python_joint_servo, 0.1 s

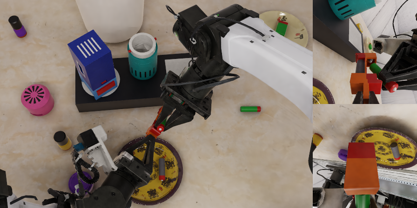R joints 31 113 88 -71 -42 50, 242 -29 133, -41 54 -74, -45 -82 -35, 13. L joints -73 101 18 70 -43 -79, 209 2 110, 85 -49 -17, -3 -38 92, 5. Camera 3 -2 745, 41 -2 -91, -1 -100 2
right.servo_j([0.548, 1.970, 1.535, -1.241, -0.727, 0.877])
right.gripper.move(0.013)
left.servo_j([-1.282, 1.769, 0.307, 1.213, -0.746, -1.386])
left.gripper.move(0.005)

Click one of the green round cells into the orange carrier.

right.servo_j([0.546, 1.970, 1.542, -1.243, -0.721, 0.879])
right.gripper.move(0.000)
left.gripper.move(0.000)
